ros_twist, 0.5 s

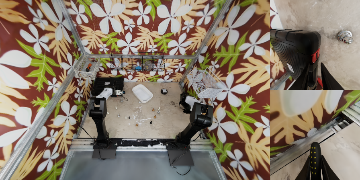R 259 -497 82, -22 -67 -71, -85 49 -20, 27. L 481 278 86, 46 1 -89, -89 -1 -46, 31. Camera -116 66 895, 63 -1 -78, 0 -100 1

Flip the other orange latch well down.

right_twist: {linear: {x: 0.000, y: 0.000, z: 0.000}, angular: {x: 0.00, y: 0.00, z: 0.00}}
right_gripper: {position: 0.000}
left_twist: {linear: {x: 0.009, y: -0.001, z: -0.020}, angular: {x: 0.00, y: 0.00, z: 0.00}}
left_gripper: {position: 0.030}
